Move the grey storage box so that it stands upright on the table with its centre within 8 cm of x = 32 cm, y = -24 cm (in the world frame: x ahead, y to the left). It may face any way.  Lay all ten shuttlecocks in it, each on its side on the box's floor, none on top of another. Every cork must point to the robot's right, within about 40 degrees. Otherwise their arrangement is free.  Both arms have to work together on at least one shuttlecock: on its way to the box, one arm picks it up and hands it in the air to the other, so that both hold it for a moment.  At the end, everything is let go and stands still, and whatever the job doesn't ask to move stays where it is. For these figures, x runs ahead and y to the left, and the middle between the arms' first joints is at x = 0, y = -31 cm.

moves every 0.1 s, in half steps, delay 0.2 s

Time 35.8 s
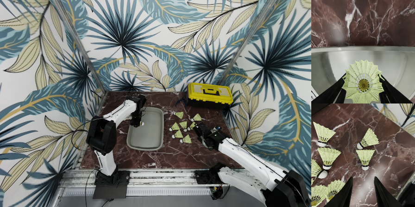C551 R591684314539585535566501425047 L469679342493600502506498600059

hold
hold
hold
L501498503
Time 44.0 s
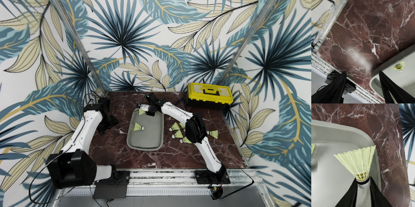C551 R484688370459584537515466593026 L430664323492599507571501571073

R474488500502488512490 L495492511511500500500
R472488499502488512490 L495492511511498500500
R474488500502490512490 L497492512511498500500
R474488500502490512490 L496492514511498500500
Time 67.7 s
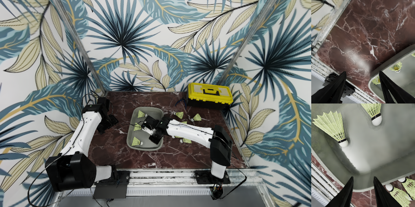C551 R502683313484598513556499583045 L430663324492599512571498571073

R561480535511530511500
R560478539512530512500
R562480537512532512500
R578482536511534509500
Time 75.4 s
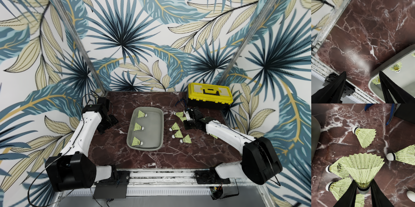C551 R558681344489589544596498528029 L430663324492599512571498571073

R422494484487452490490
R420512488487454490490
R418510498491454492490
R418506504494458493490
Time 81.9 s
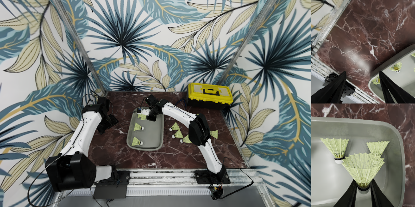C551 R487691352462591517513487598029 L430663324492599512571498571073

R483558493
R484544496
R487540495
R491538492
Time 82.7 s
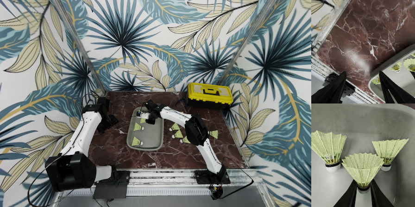C551 R485698352461590518514486598030 L430663324492599512571498571074

R497528488494498498500
R497528486493498497500
R497528486493498497500
R497498486493498497500
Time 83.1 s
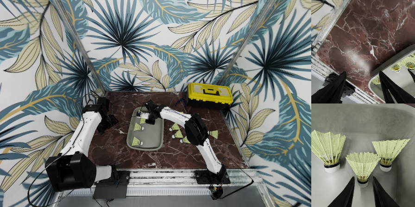C551 R485698352461590518514486598040 L430663324492599512571498571074

R497468486493498497500
R497446486490506498500
R495432487487514499500
R501444483482528497500
R507454479476540494500
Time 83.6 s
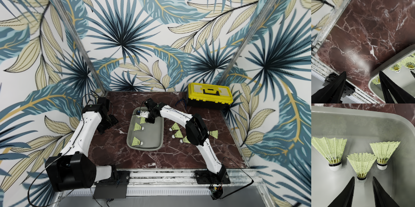C551 R484692353461590518516488598040 L430663324492599512571498571074

R517472477473548493500
R526484474472552490500
R534494476472556490500
R539494475473556491500
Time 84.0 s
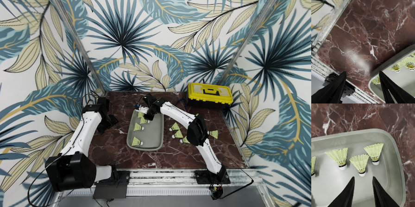C551 R485682352464592518538497592040 L430663324492599512571498571074

R540488478477558492500
R542480479481558494500
R544474479483558495500
R546470478484558497500
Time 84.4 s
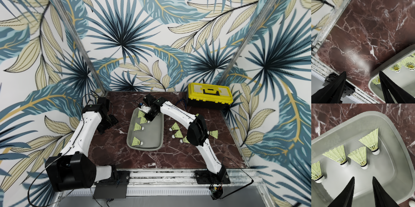C551 R489684350472595516559504581040 L430663324492599512571498571074

R545470480486560498500
R550476480486560496500
R550480484488560497500
R552484485489560495500
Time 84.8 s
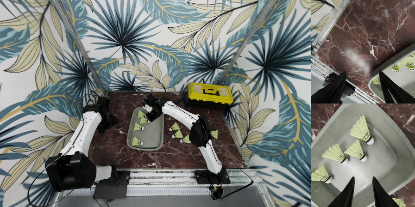C551 R494681348477596515580510559040 L430663324492599512571498571074

R551484487491562496500
R551484487491562496500
R553484488493562497500
R553482488493562497500
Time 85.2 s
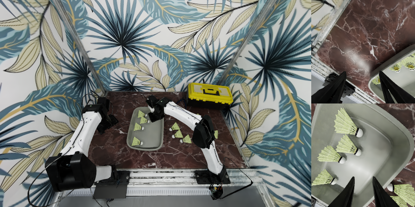C551 R499681346482597515592511537040 L430663324492599512571498571074

R555484489493564495500
R554484490495564496500
R557486489495564496500
R557488488496562494500
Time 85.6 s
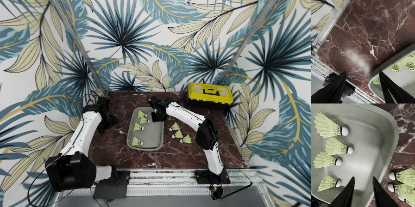C551 R504681345487598515599511509040 L430663324492599512571498571074

R557486488498562495500
R557488488498562495500
R557490488501564494500
R557490489501564494500
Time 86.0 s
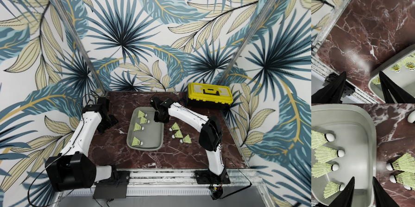C551 R511681343493599515597510477040 L430663324492599512571498571074

R559492490502564494500
R559494488502564494500
R559496488503564493500
R556496491505564493500
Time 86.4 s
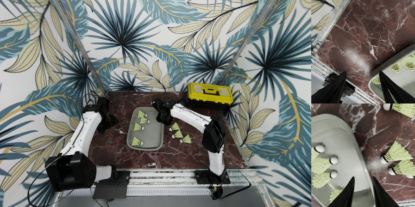C551 R517682342499599515588508453040 L430663324492599512571498571074

R553498492505562493500
R556500491508562492500
R545496497508546492500
R540496498508542492500
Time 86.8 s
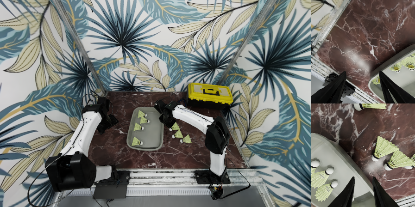C551 R524683341504599515571507430040 L430663324492599512571498571074

R538496499509538495500
R539498495507538494500
R536496496508530492500
R530494500508528492500
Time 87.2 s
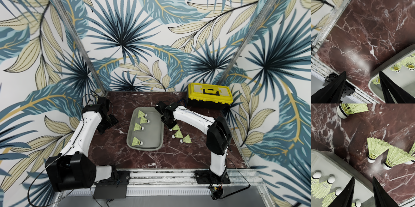C551 R527685340507599515557509418040 L430663324492599512571498571074

R531496498508528492500
R534498497508530492500
R535498495506526492500
R529492499505518493500
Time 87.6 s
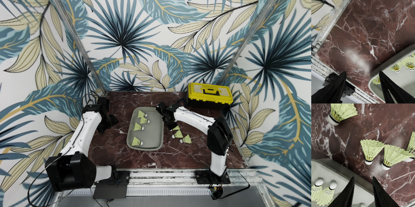C551 R529686340510598516546510412040 L430663324492599512571498571074

R523488501505512493500
R522488500505508493500
R522488499503506493500
R522488499503504493500
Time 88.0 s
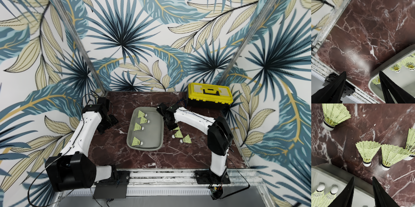C551 R530687340511598516540511409040 L430663324492599512571498571074

R522488499503502493500
R520488498503502493500
R522488499503502493500
R522488499502502490500
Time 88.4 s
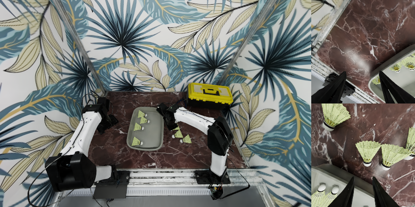C551 R530687340510598517539511409040 L430663324492599512571498571074

R522488499502502490500
R522488499502502490500
R521488496501502492500
R521488496501502492500
R519488497501502492500
R519490497501502494500
R517490496501502494500
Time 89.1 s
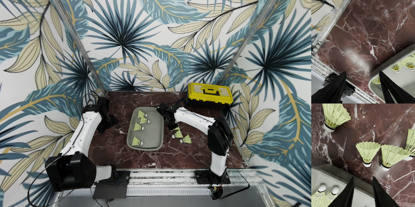C551 R531687341511598517539511409040 L430663324492599512571498571074

R517490496501502494500
R517490496501502494500
R517490496501502494500
R515490496501500494500
R517490496501500494500
R514490497
R512492497
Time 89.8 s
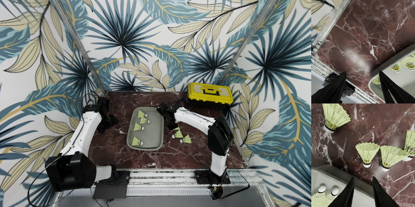C551 R532686341512598517539511409040 L430663324492599512571498571074

R510494496
R510494496
R510494496
R514524497
R516552498500502496500
R514570502
R507572509503504499500
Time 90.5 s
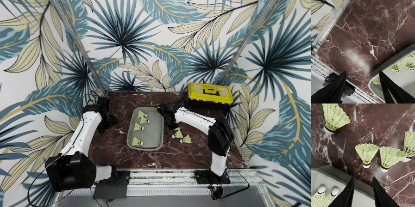C551 R534688340514598517539510408040 L430663324492599512571498571074

R502564516
R501562513
R502556512
R502550510
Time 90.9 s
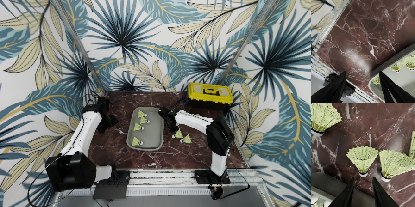C551 R535696340513598518537512408040 L430663324492599512571498571074

R503542508
R507540505
R507538503498498495500
R508538501496498494500
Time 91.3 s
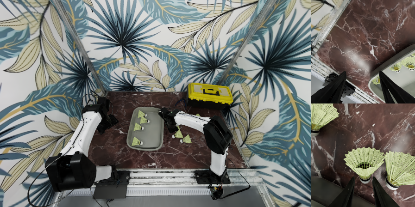C551 R535699342512597519536513408040 L430663324492599512571498571074

R506534501496498494472
R507532499496498494472
R505528498496498494485
R506528496496498494489
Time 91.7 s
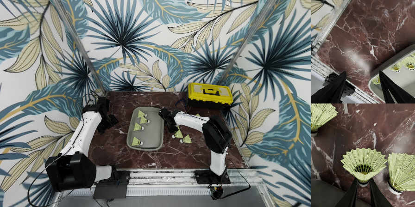C551 R535700342512597519536514408024 L430663324492599512571498571074

R506528496496498494489
R506528496496498494489
R507498494496498494490
R507470494494498493490
R507448494494488493490
R504428500494480493490
R503430497493464495490
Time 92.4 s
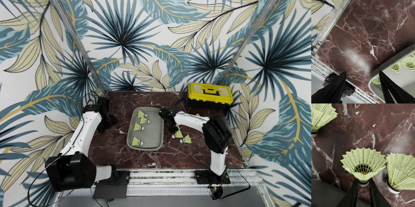C551 R535697342513597518537512408024 L430663324492599512571498571074

R504438495492454494490
R504450491488444493490
R498458490487440495490
R485460489486438496490
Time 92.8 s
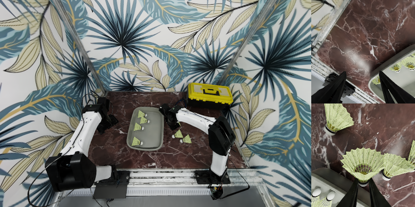C551 R535687342512597519554509417024 L430663324492599512571498571074

R477460488488436497490
R467462486487436499490
R463468484489436500490
R456476481489434500490
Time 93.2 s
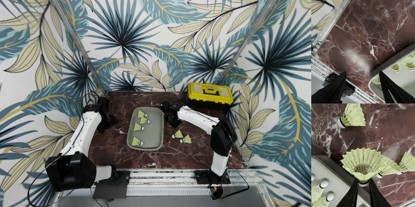C551 R533683342510598517572505431024 L430663324492599512571498571074

R451482477489434500490
R448488478490434498490
R446494479490434498490
R446502479490434498490
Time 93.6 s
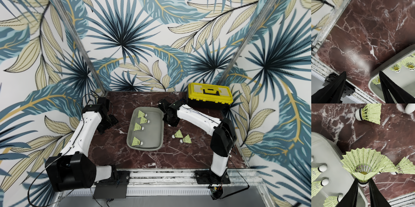C551 R527678340505598517589503454024 L430663324492599512571498571074

R446512479488434497490
R446518479488434497490
R445518481490434498490
R442516482492434499490
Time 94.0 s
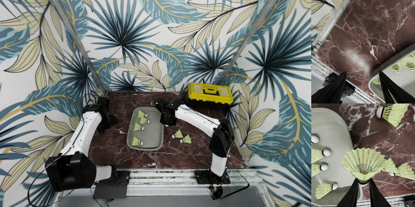C551 R520677336501599515599501485024 L430663324492599512571498571074

R442516482492434499490
R441516481494434499490
R441518479494434499490
R441518479494434499490
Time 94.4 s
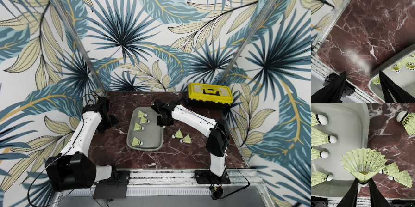C551 R514677334498599514599500510024 L430663324492599512571498571074

R441516481493434501490
R441518481493434501490
R441518479494434499490
R442520478496434500490
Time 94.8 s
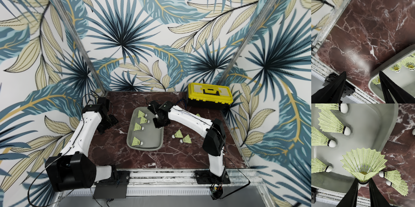C551 R507677331494599512591500541024 L430663324492599512571498571074

R440522477496434500490
R442524478495434502490
R440524479497434503490
R442526478497434503490
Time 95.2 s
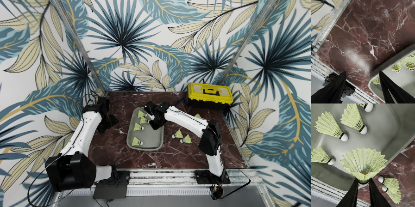C551 R502677329492599511578499563024 L430663324492599512571498571074

R440526477497432503490
R438528478498432506490
R440528477498434506490
R452528480496450505490
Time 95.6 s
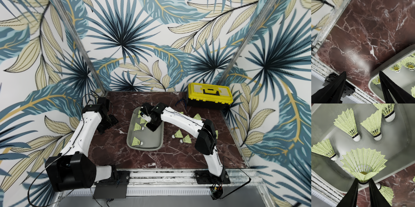C551 R496679327489599509554498584024 L430663324492599512571498571074

R453526482498454506490
R454526485498458506490
R454526485497458507490
R456526486497464507490
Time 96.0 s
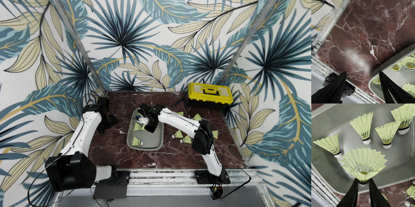C551 R493680325487599507537498593024 L430663324492599512571498571074

R459526485497466507490
R459526485497468507490
R454528485497466507490
R454528485497468507490
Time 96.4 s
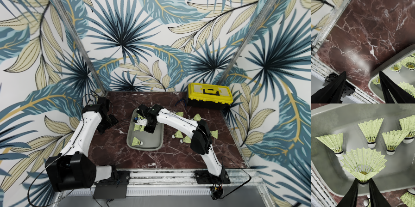C551 R491681324486599506526497596024 L430663324492599512571498571074

R461526485495474507490
R467522486495482507490
R471518487495488507490
R472518490495490507490
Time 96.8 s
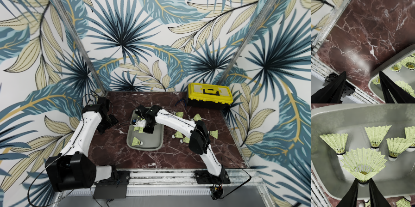C551 R490683324485599506517497599024 L430663324492599512571498571074

R472518488495490507490
R472518488493490506490
R474518489493492506490
R474518489493492506490
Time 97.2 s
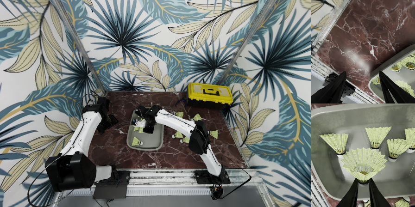C551 R489683324485599506516497599024 L430663324492599512571498571074

R475520487493492506490
R475520487494492504490
R477520488494492504490
R477520488494492504490
R477520488494492504490
R477520488494492504490
R477520488494492504490
R479518489494494504490
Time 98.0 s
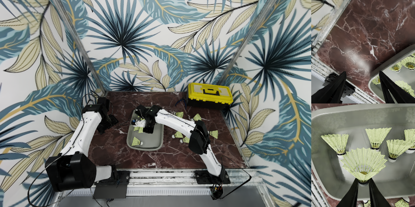C551 R489683324485599505515497599024 L430663324492599512571498571074

R483510493496496505490
R488500497
R493496501
R495496502
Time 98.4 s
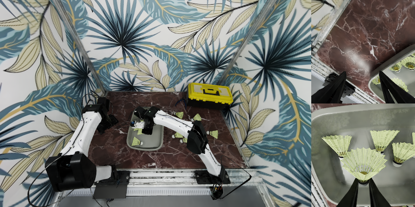C551 R487685322484599502513500599024 L430663324492599512571498571074

R496498500
R496498500
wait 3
R498524499499496502490
R500550496
R504566495500494500490
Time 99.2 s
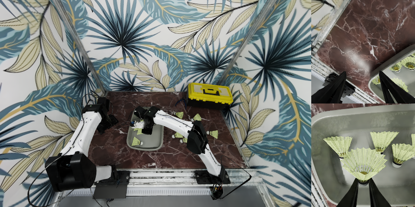C551 R486686322482598503512500599024 L430663324492599512571498571074

R507566494
R497544501
R494534504
R497528503
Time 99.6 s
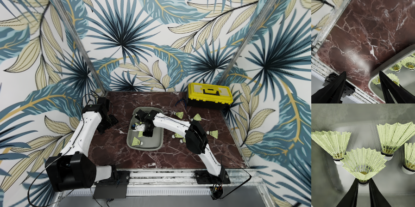C551 R487695321484599501510500599024 L430663324492599512571498571074

R500528500
R503526497
R506524496
R509522495496500498514
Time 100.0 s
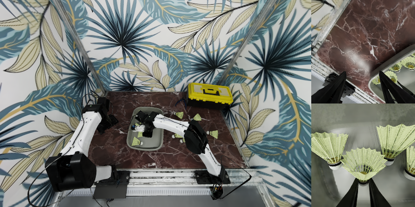C551 R486697322481598503510499599024 L430663324492599512571498571074

R509520493497500497514
R509516493497500497510
R510516496
R510516496
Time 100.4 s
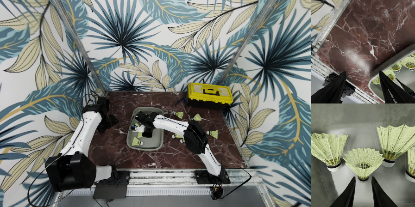C551 R485698322480598503510499600036 L430663324492599512571498571074

R511516494
R511488494
R511460494
R519434497495508496500
R522414500495518496500
R543424505494532493500
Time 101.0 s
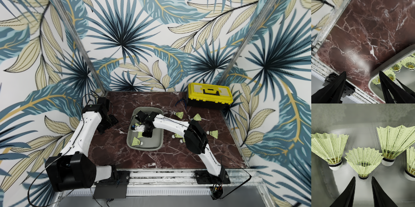C551 R485693323481598503510499599036 L430663324492599512571498571074

R561434509495546491500
R576446515496556490500
R583450525498562490500
R588462529499564491500
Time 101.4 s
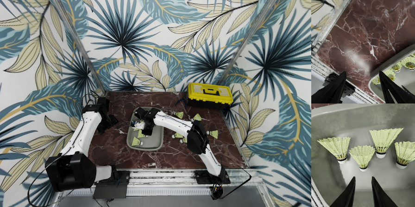C551 R489686323484599503527502596036 L430663324492599512571498571074

R590472530499566491500
R589478527501564492509
R583478529502564494509
R581478528504564495505
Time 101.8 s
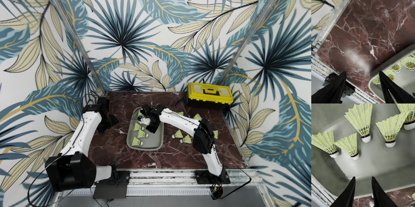C551 R498684326488599504550502587040 L430663324492599512571498571074

R577476533506564496500
R577478533506564496500
R577478533506564496500
R580480532508564497500
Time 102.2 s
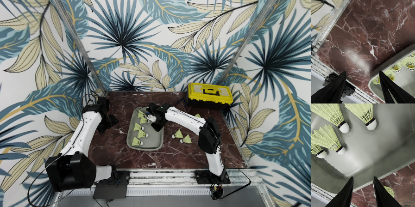C551 R508684330493600506572501570045 L430663324492599512571498571074

R580480532509564495500
R581480530509564495500
R580478532510564496500
R583480529509564495500
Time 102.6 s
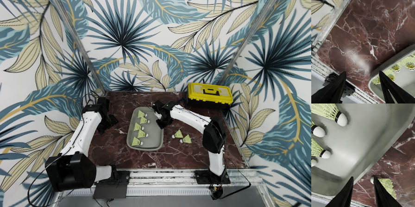C551 R519684336498600508590499544045 L430663324492599512571498571074

R583480529510564496500
R583480529510564496500
R584482527511564494500
R582482526511564494500
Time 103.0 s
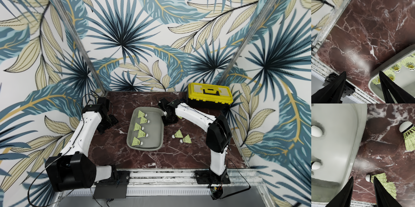C551 R528684340501600509598497520045 L430663324492599512571498571074

R584482527511564494500
R585482525512564492500
R585480525512564492500
R586480522512562492500
